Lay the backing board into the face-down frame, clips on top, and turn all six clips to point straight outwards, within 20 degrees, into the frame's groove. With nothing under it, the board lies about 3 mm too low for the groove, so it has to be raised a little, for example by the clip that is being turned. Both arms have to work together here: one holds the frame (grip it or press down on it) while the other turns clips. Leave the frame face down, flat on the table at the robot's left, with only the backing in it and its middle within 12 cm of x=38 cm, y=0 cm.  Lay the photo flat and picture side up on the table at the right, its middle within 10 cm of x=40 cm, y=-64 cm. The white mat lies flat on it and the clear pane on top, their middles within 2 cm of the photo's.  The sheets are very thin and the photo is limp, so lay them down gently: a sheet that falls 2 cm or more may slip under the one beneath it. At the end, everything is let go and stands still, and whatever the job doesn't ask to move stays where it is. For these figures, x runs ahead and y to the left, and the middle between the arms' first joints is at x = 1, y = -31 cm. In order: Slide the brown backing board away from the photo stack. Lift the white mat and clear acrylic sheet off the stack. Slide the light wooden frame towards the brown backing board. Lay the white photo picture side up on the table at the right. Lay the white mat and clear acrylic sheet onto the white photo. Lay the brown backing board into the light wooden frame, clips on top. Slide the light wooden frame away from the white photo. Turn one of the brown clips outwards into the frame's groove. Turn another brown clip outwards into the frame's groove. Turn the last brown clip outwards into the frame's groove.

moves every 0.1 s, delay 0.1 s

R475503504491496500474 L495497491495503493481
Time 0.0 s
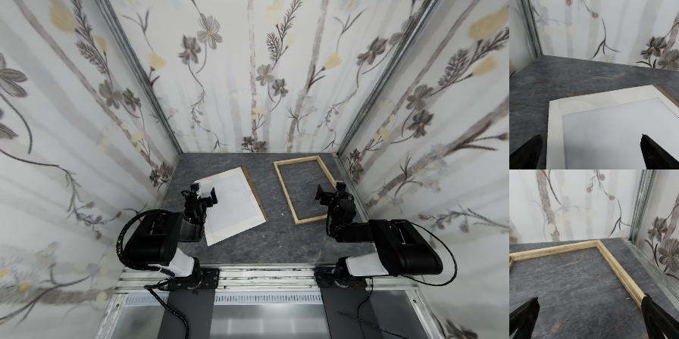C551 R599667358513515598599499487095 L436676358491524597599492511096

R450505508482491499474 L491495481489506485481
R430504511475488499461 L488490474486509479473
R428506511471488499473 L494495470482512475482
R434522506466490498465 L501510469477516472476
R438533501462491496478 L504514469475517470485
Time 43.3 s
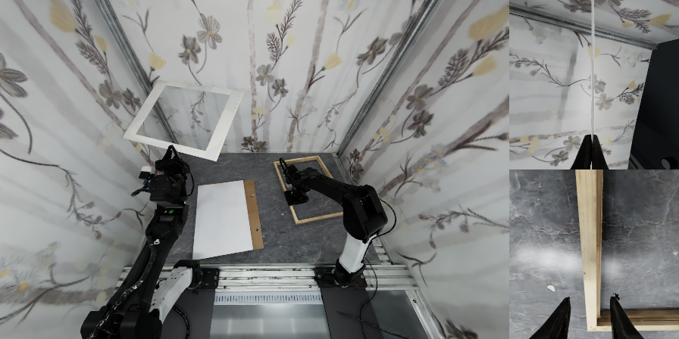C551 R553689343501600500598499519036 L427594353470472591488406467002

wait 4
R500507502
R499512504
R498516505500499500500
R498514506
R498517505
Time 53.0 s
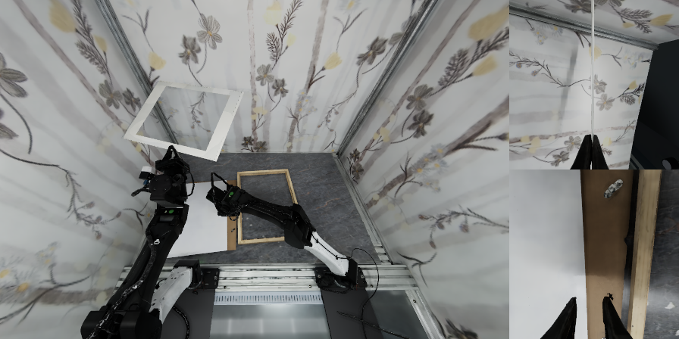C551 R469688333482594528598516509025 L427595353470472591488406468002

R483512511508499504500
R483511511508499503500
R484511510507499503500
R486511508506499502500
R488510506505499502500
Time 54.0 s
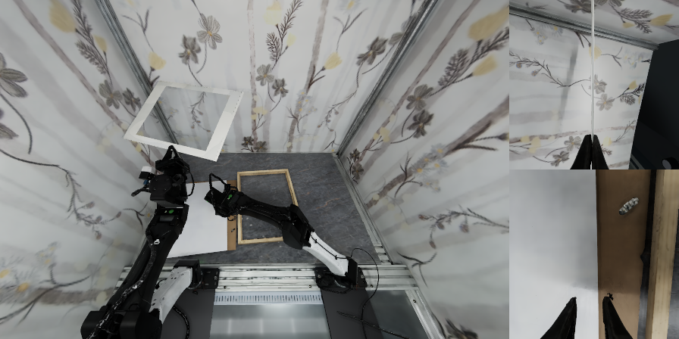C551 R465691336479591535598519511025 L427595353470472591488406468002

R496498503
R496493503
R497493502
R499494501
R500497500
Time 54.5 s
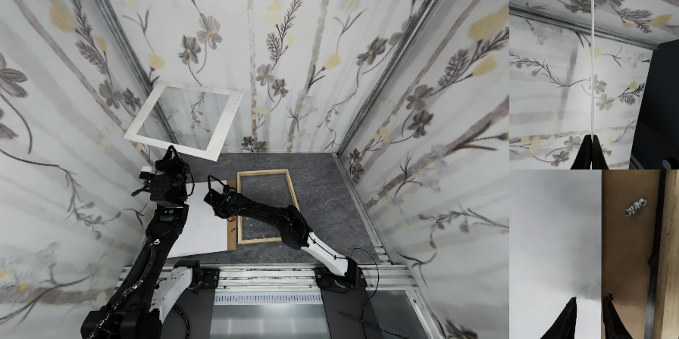C551 R463692337478590537597519512025 L427595353470472591488406468002

R501498500
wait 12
R501501501
R502504502
R503505503
R504507503500501500500
R504507503
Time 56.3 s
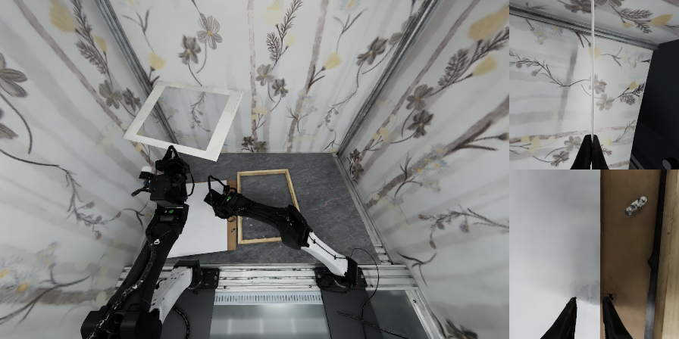C551 R464693336479591537598518512024 L427595353470472591488406468002

R503505504
R504505505
R503503505
R502503504
R501501503
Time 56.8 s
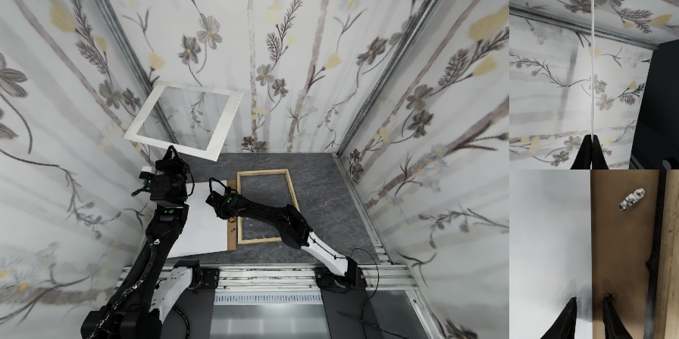C551 R465698337480591536598517511024 L427595353470472591488406468002

R500500503
R500500502
R501502502
R500500500500500500500
hold
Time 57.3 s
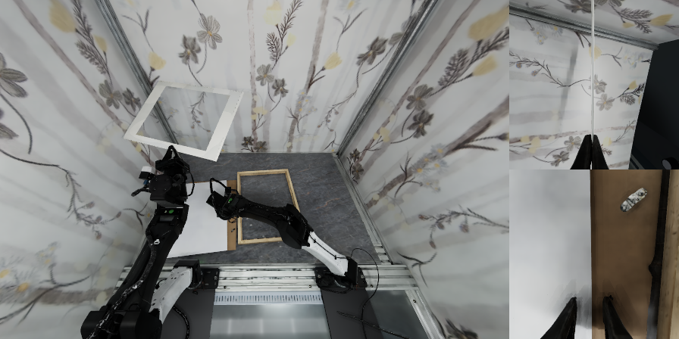C551 R465698337479591537598518512024 L427595353470472591488406468002

hold
hold
R501502501500500500476
R501502501500500500476
R500502500500500500492
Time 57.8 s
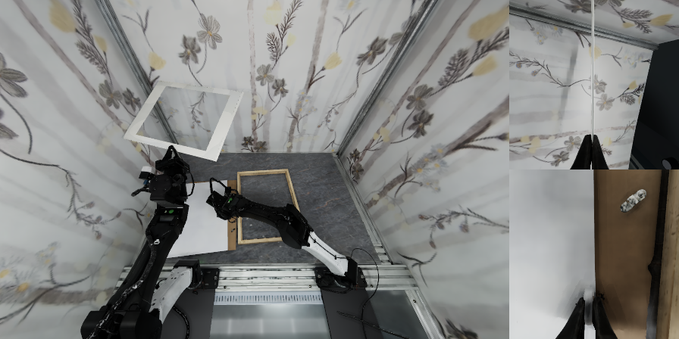C551 R465698337479591537598518512009 L427595353470472591488406468002

R500502500500500500492
R500501500500500500493
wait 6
R507487500500500503493
R513473500499500506493
R519456500499500508492
R519442503499500511493
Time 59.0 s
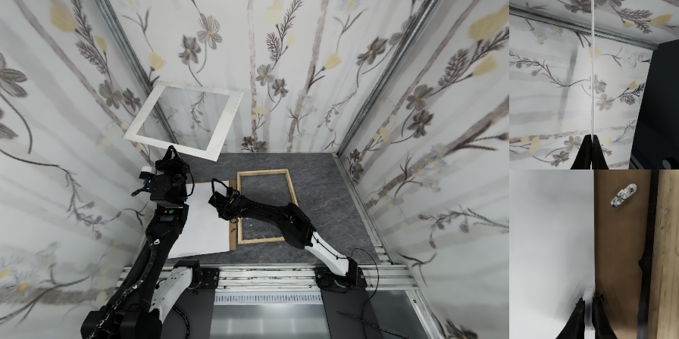C551 R468697336479591536598518511008 L427595353470472591488406468002

R517433504500500513493
R519432502500500513492
R525435500500499510493
R530438499500499508492
R537440499499499505492
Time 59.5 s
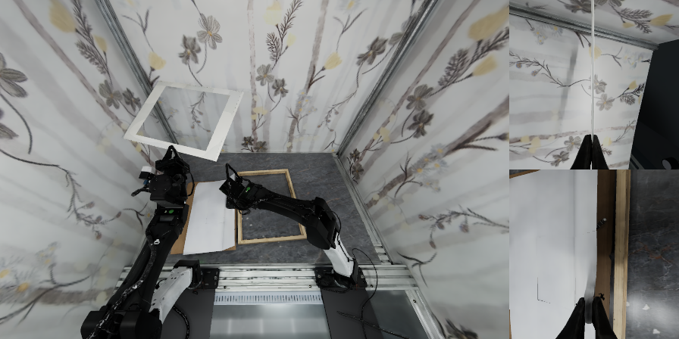C551 R477674339468587536595531509009 L427595353470472591488406468002

R543442499499500503492
R548444500498500500492
R552447500498501498492
R555451500498501497492
R556449500498501497492
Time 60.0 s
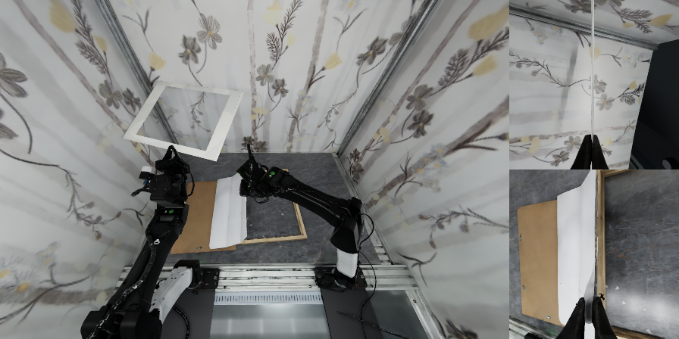C551 R494652342466586538594534506009 L427595353470472591488406468002

R552454500499500497492
R547460499
R543469497499498497492
R530480495499498497492
R529480496499498497492
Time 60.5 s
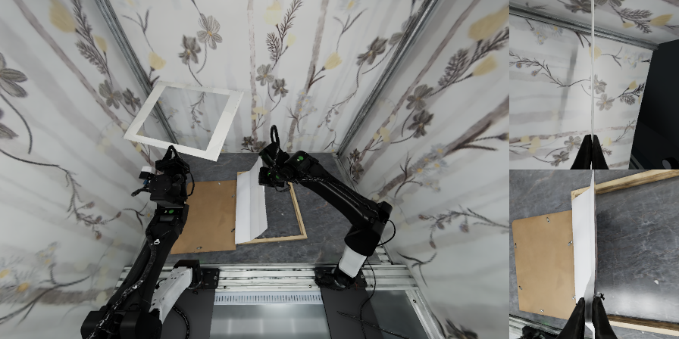C551 R514638345472588539595530502009 L427595353470472591488406468002

R533479498500499498492
R540476500500499498492
R533477500
R533477499501499499492
R534479499501498498492
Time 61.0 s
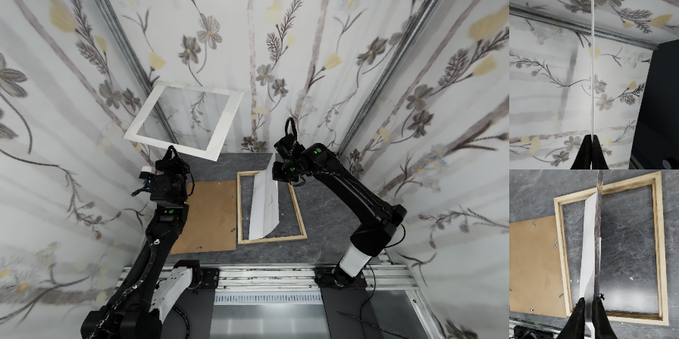C551 R527634348476589539597526499009 L427595353470472591488406468002

R539480499500498497492
R532482499
R532483498501498498492
R534484498501497497492
R539484499500497497492
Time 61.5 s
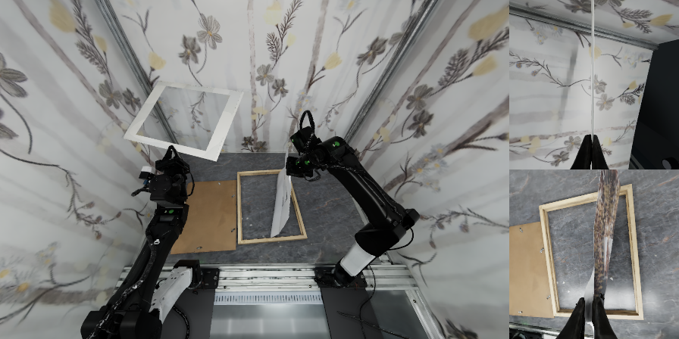C551 R541630350481590539598521498009 L427595353470472591488406468002

R531486499501497498492
R531487499501497497492
R532488498501496496492
R538489500500496495492
R531489500501497497492
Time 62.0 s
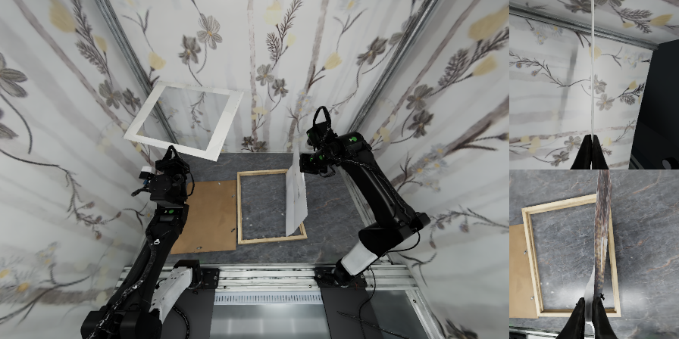C551 R556627353487591538599516497009 L427595353470472591488406468002

R530490499501496496492
R531492499500496496492
R537491501500496495492
R531491501501497496492
R530493501500496496492
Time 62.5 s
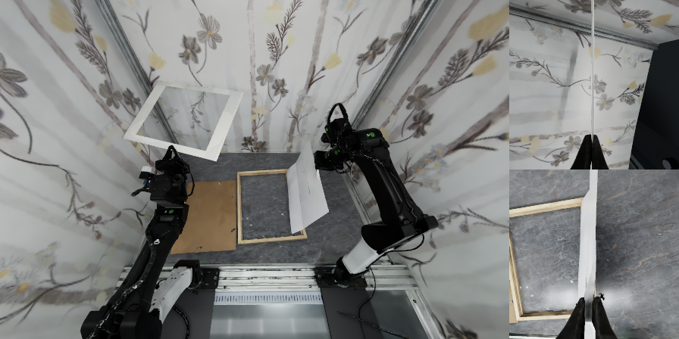C551 R572625355493592539600509496009 L427595353470472591488406468002

R531496501499496495492
R537496502500496494492
R529498503499497495492
R529500502499496495492
R532501503499496494492
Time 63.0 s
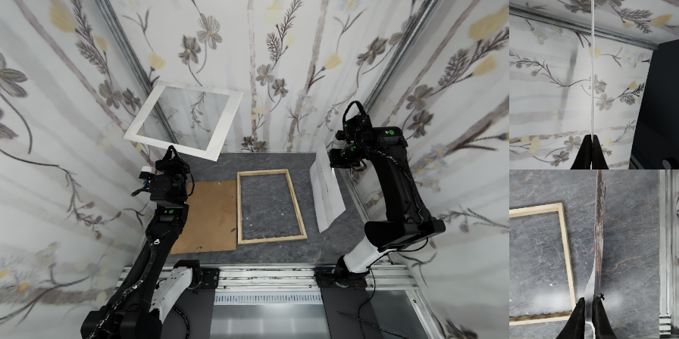C551 R586624356499592540600502497009 L427595353470472591488406468002

R538502504498496494492
R530502503498497495492
R529502503498496495492
R532503503498496495492
R539503503498497494492
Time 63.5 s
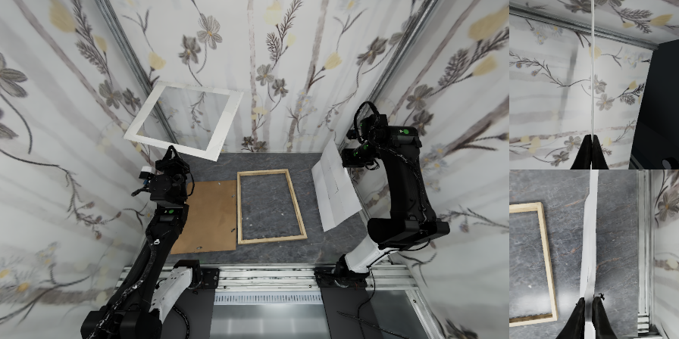C551 R600623357505592540600495498009 L427595353470472591488406468002

R531503503499498496492
R530503503499497495492
R532502504499496495492
R539502506499496494492
R533502506500497495492
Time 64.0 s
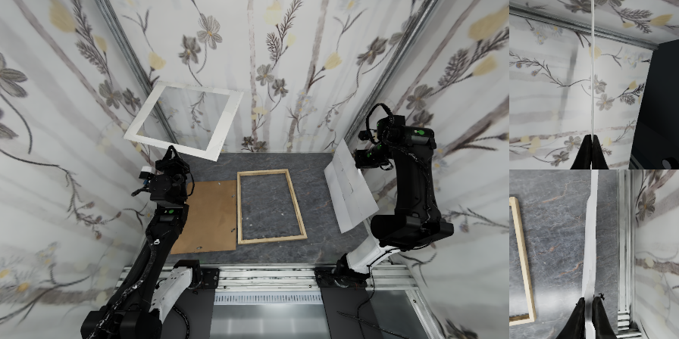C551 R615624356511592538599488498009 L427595353470472591488406468002

R531503506500497495492
R533502506500496495492
R540503507500497494492
R544505507500498493492
R539506507500497494492
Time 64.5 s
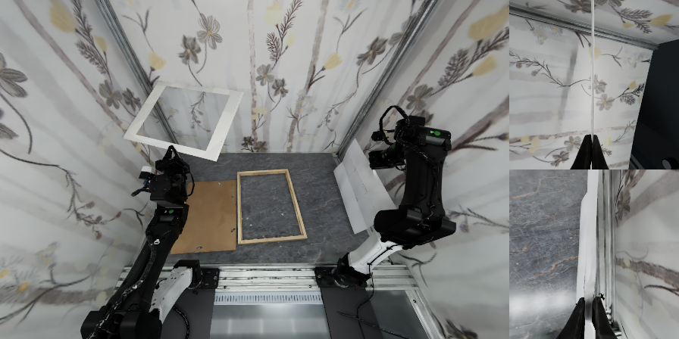C551 R631624356518591538598481498009 L427595353470472591488406468002

R531505508501496494492
R525506508501497495492
R520508508501497495492
R517511507500498496492
R513511506500498498492
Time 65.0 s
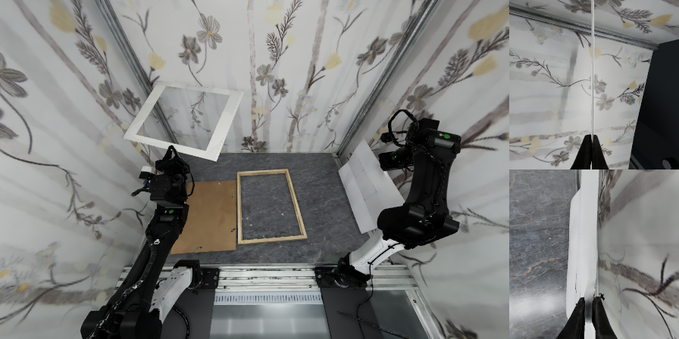C551 R642626357523589538597475500009 L427595353470472591488406468002

R511506505501499498492
R509506505501499498492
R508507504501499498492
R509507503
R509504502501500497492
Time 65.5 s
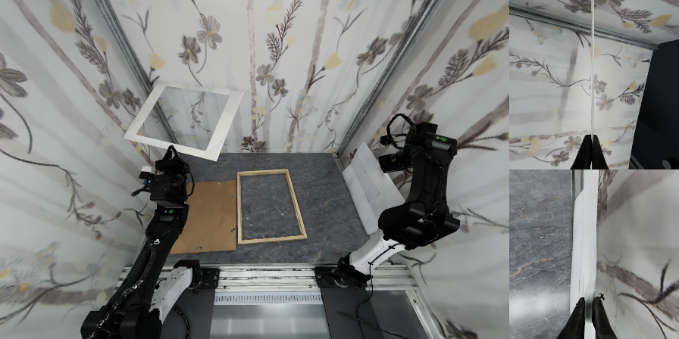C551 R645630358525589537596473502009 L427595353470472591488406468002

R507500502502500497492
R504498501
R502496501
R501494500
R500494499
